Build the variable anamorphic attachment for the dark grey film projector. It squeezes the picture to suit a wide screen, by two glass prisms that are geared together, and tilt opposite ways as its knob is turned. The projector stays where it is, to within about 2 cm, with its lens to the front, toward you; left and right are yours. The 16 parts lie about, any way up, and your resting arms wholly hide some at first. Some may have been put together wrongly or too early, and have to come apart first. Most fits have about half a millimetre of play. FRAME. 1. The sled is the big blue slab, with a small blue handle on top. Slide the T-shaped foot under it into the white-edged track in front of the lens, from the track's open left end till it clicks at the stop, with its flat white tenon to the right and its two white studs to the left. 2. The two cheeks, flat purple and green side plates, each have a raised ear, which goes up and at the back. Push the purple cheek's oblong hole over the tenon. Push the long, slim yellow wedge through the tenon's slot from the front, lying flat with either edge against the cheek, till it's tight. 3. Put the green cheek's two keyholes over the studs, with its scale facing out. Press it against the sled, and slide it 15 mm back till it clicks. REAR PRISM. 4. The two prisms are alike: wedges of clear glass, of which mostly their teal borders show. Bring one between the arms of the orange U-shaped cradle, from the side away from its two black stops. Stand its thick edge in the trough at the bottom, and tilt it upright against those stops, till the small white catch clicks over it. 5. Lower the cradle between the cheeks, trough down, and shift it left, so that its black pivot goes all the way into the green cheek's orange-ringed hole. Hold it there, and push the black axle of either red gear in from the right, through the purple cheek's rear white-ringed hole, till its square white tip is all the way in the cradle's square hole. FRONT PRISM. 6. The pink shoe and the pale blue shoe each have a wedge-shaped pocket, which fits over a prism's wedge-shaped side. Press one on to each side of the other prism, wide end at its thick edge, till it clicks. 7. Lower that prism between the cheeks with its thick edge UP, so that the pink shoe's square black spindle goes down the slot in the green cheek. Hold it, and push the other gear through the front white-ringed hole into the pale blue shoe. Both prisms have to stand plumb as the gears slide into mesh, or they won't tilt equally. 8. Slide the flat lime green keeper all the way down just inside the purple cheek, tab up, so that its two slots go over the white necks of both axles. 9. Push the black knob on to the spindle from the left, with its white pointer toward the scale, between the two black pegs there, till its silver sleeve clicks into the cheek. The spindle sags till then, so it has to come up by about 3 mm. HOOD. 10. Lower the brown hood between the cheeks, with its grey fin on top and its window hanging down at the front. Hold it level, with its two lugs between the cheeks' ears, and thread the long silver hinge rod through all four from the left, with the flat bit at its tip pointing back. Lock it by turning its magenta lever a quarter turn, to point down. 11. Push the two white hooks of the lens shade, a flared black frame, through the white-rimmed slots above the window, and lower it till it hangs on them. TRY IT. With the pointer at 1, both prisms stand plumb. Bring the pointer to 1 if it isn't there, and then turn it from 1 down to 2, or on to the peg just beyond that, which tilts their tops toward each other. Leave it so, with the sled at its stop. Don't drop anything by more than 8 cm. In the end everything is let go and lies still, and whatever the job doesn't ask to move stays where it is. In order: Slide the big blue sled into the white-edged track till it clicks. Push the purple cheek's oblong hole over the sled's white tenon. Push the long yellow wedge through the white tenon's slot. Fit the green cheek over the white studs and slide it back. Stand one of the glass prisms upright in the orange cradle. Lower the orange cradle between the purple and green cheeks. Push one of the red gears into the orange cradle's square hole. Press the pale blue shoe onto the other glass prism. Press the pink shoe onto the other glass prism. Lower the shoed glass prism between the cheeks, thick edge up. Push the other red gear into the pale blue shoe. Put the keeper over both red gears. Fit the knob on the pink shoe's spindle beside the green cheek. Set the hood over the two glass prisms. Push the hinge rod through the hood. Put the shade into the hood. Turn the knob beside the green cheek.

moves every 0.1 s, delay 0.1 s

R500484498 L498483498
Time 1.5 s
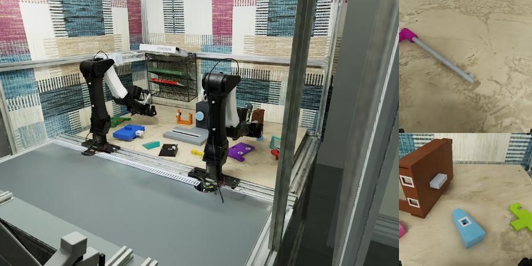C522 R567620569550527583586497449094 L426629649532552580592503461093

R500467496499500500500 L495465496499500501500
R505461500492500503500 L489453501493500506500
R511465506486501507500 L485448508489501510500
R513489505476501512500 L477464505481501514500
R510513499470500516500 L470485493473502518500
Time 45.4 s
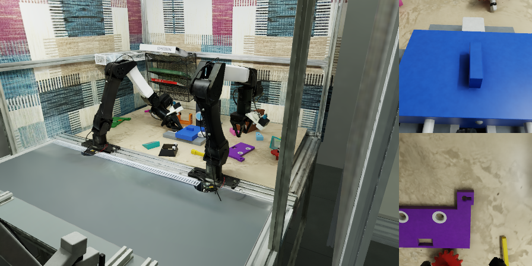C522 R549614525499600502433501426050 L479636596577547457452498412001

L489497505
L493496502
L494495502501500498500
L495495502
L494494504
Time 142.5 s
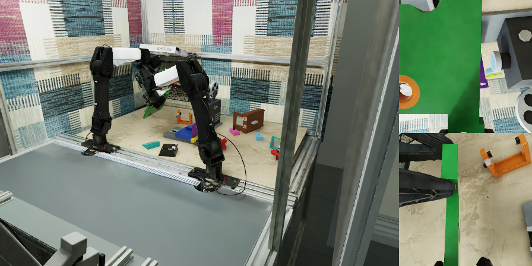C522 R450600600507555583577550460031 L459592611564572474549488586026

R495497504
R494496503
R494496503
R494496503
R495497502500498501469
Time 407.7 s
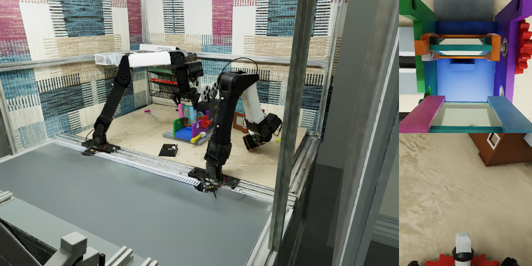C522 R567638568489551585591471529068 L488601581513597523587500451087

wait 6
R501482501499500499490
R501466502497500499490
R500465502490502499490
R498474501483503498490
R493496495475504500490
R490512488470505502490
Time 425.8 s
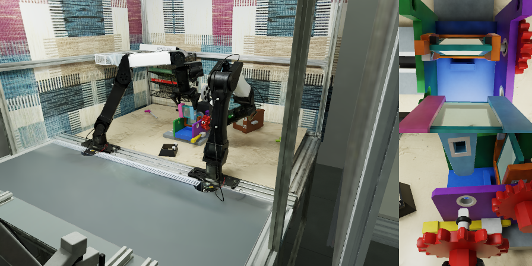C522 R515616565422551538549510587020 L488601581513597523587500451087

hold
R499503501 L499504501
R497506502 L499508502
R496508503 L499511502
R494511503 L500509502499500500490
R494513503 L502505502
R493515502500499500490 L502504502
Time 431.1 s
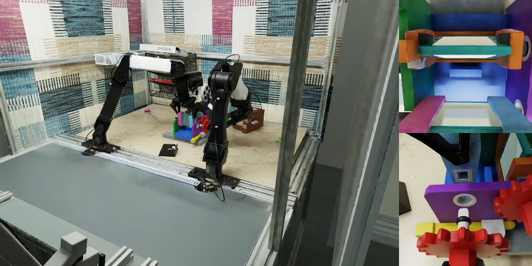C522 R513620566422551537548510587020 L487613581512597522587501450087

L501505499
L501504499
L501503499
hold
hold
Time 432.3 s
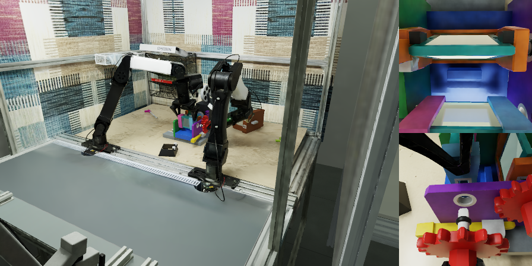C522 R513620566422551537548510587020 L487616581511597521586501450087

L499504501
L499501502
L499499502
L499498501
L499498501
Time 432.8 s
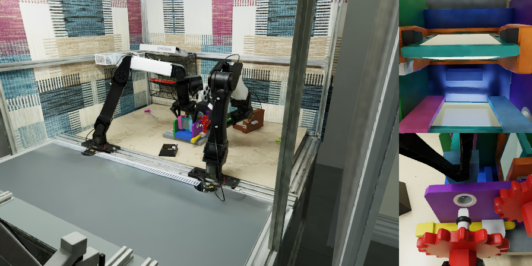C522 R513620566422551537548510587020 L487617581511597521586501449087

L499498501
L499498501
L499498501
L499498501
L499498501
L499498501
L499498501
L499499501
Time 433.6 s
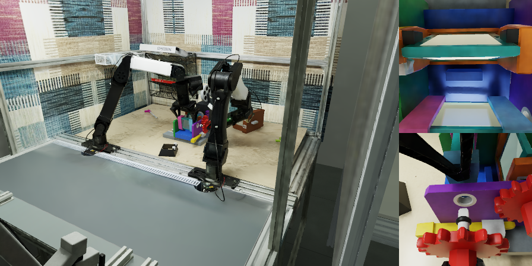C522 R513620566422551537548510587020 L487617581512597521586501449087

hold
hold
L499498501501499499490
L498498502
L498498502
L499498502
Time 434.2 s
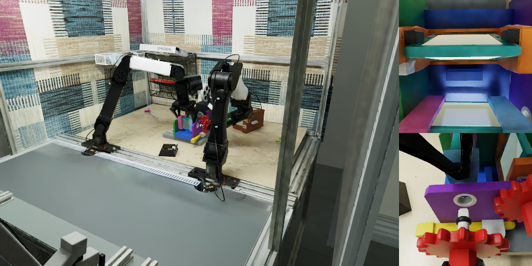C522 R513620566422551537548510587020 L487617581512597521586500449087

L500498501
L500498501
L500498500
hold
L500498501
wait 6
L501498498
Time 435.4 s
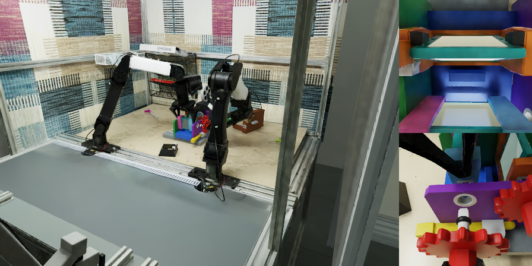C522 R513620566422551537548510587020 L486617582512597521587500450087

L501498497
L501499497
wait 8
R498501501
R496503502
R495504504
R495505506
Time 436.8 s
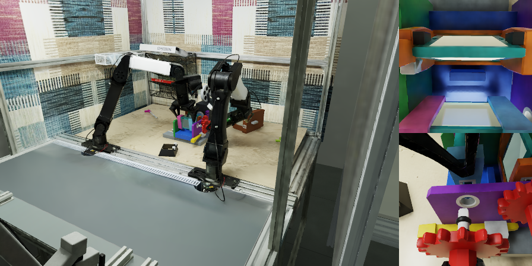C522 R512621566422551536547511587020 L486617581512597522587500451087

R499503507
R501502506
R503501505
R502501504
R502501504
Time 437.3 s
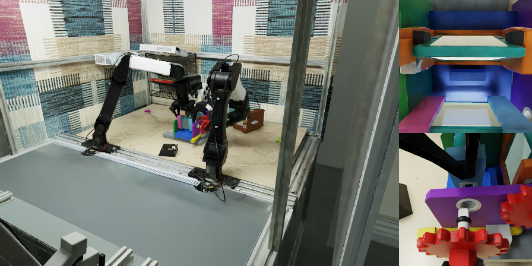C522 R510622566422551536547511587020 L486617581512597522587500451087

R502501503
R502500503
R501500502
hold
hold
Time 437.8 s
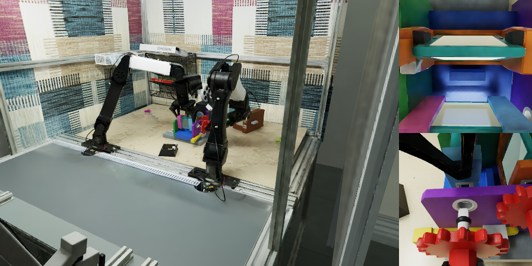C522 R511622567422551537548510587020 L486617581512597522587500451087

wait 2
R499500500
R498500501
R496500502
R495500502
R495500502
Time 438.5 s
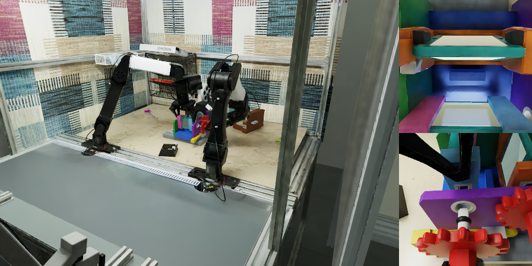C522 R510622568422551537548510587020 L486617581512597522587500451087

R496500502
R497499502
R497499503
R497500502
R498500501
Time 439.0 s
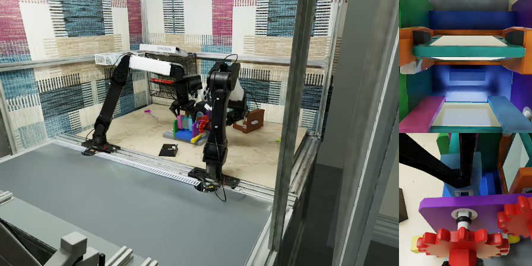C522 R509622568422550537548510587020 L486617581512597522587500451087

hold
hold
hold
R498500501
R496500503
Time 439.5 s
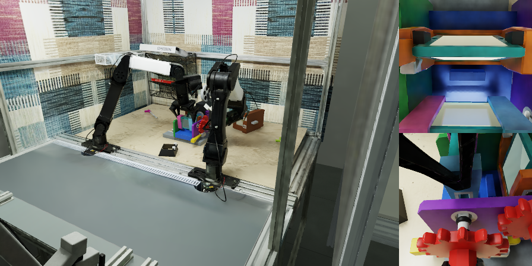C522 R508622569422550537548510587020 L486617581512597522587500451087

R494501504
R494501505
R495500503
R498500502
hold
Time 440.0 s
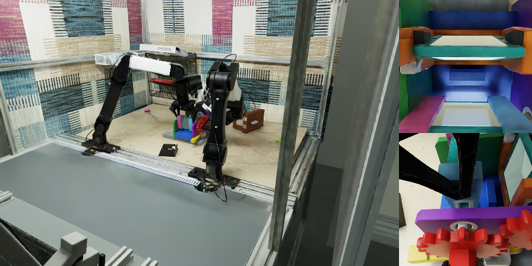C522 R506622570422550537548510587020 L486616581512597522587500451087

hold
hold
R499501501
R498501501
R497501502
R497501502
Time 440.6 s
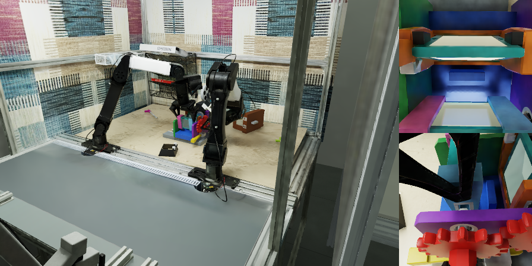C522 R506622570422550537548510587020 L486616581512597522587500451087

R497501502
R497501502
R497501502
R496500502501500499490
R498500502
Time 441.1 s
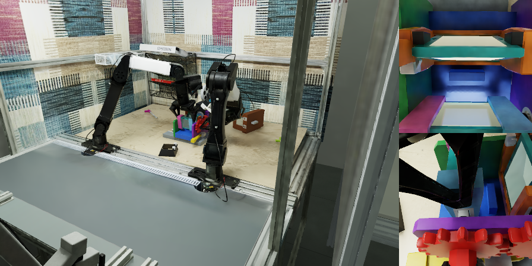C522 R504622571422550537548510587020 L486616581512597522587500451087

hold
hold
hold
R497500500
R496500501
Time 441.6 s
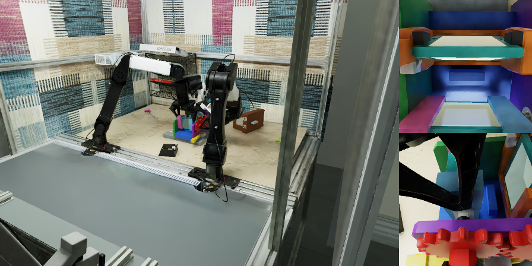C522 R504622571422551538548509587020 L486616581512597522587500451087

R496500500
R498499501
hold
hold
hold
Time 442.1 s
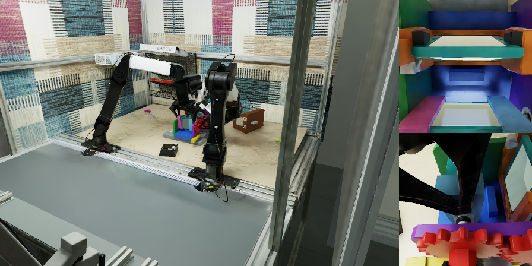C522 R503622571423551538548509587020 L486616581512597522587500451087

L500501502500500499490
L500502503499500498490
L500502502499500498514
L500502502499500498507
L500501501499500498506
L497502501
L497502500
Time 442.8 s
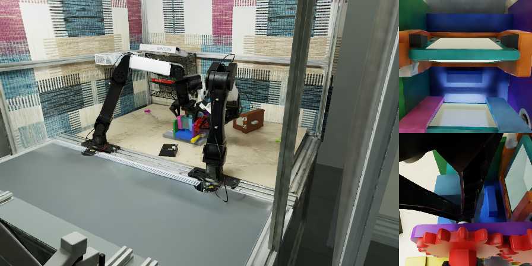C522 R503622571423551538549509587020 L487616581514597522587499451093

L498502500
L498502500
L498502500
L498502499
L497502499
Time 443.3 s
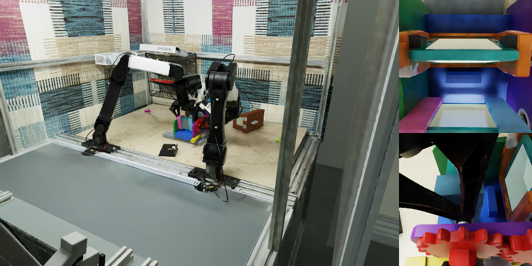C522 R503622571423551538549509587020 L487616582515596522587497450093

L497501499
L498500500
L498499500
L498499500
hold
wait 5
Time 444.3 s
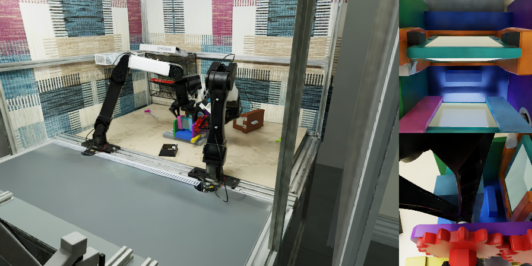C522 R503622571423551538548509587020 L487617581515597521587497450093

hold
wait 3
R502501500
R503502500500501500490
R503501500500501500516
R503501500500501500516
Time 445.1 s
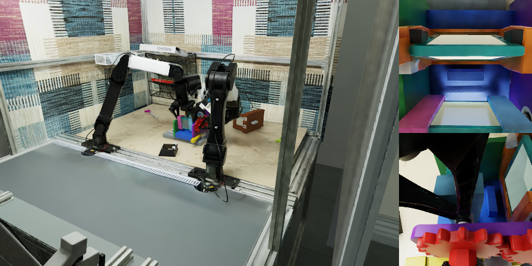C522 R503622571423551538548509587021 L486617581514597521587498450093

R503502500499501500513
R507504500
R508505501499502498500
R508505501499502498500
R506504501
R506504501
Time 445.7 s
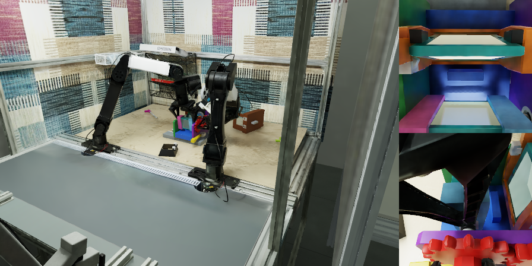C522 R502621571421549537547509588035 L486617581514597521587498450093

R504504500
R503504500
R502504500
R501503500
R501502501
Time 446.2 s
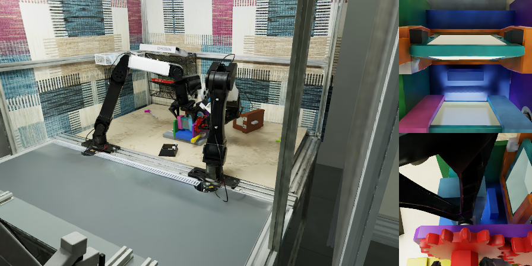C522 R503621571422550538548509587035 L486617581514597521587498450093

R501502501
hold
hold
hold
hold
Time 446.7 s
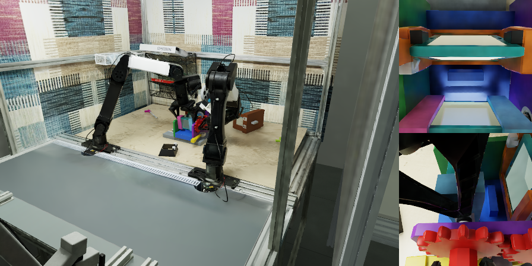C522 R503622571422551537548509587035 L486617581514597521587498450093

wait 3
R512495497499501499500 L499485500499503498500
R524491495498503498500 L497470500499505497500
R525491494498503498500 L497468499499505497500
R528497495494504496500 L495467502498509495500
R532503499491506494500 L494473505498513495500
R535504503491507493500 L494480506498515495500
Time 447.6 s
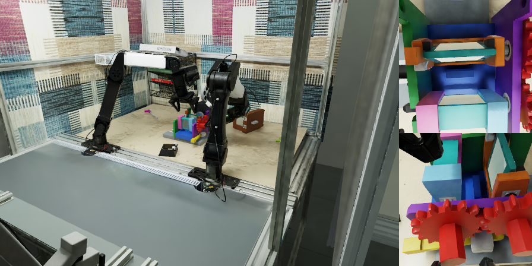C522 R513619572426554540553510584035 L487606582522595521584492446093

R537506502489509493500 L496480507499517493500
R536509499487510493500 L498480506499519492500
R532509498487509494500 L500485504499518493500
R534509497486510494520 L502485504501518491460
R537510497485511494520 L502484504502520490460
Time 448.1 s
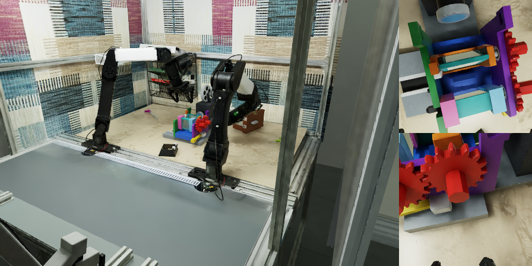C522 R529620575437565543564511576040 L484595587534592517573485433084

R533509496486511495511 L503487503502518491466
R534509494486511495500 L504482505504518489486
R536509493485512495500 L504481505505518489493
R533508494486511496500 L504484504505517490500
R536508494486512496500 L504482504506517489500
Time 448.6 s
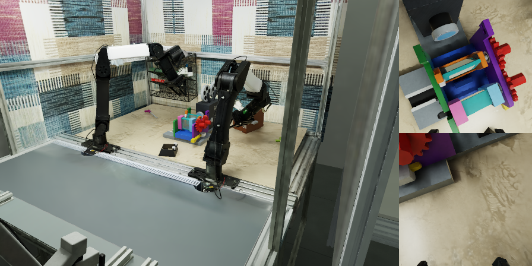C522 R545622576450576542575514564055 L482586590547587515558483420041

R536508493485512496500 L503481504507518488500
R533507493486512496500 L503484503507517489500
R535507493486512496500 L503480504508517489500
R536507492485513496500 L504479504510517488500
R533507494486512497500 L505482503509516489500
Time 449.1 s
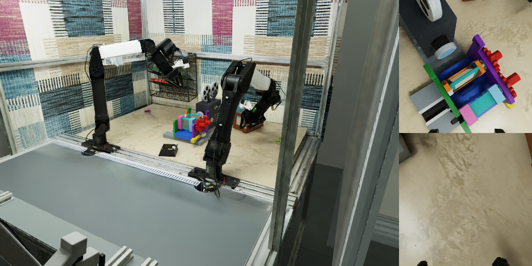C522 R560624576461584538585516551055 L479578593558580515543485411041

R536507494486513496500 L503481503510516489500
R537508495486514496500 L503478503511516488500
R533507496487513496500 L503481502510515489500
R535508496487514496500 L502480502512515489500
R536508496486515496500 L502478501513516488500
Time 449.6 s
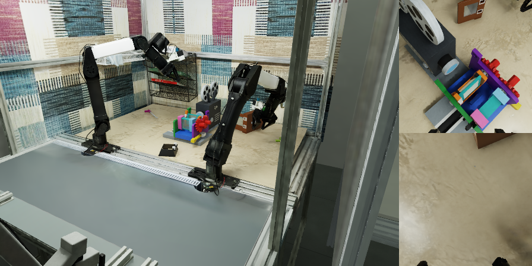C522 R576625577473591532592514536055 L476569595568571516529493404041

R532508496487513497500 L503482501512514489500
R535509494487515496500 L502479501514515489500
R536510492486516496500 L501477501515515488500
R530509492488514496500 L502481501513514490500
R532510490487515495500 L500479500515514489500
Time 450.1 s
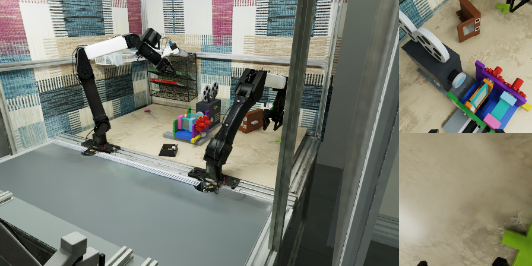C522 R592627579485596524598510519055 L473561597577562517516507402041

R533511487486517495500 L500477499517515489500
R528509490489514495500 L502482499514513490500
R530511486489515495500 L501479499516513490500
R528512484488516495500 L501480498516512490500
R527510487490514495500 L501483499515511491500
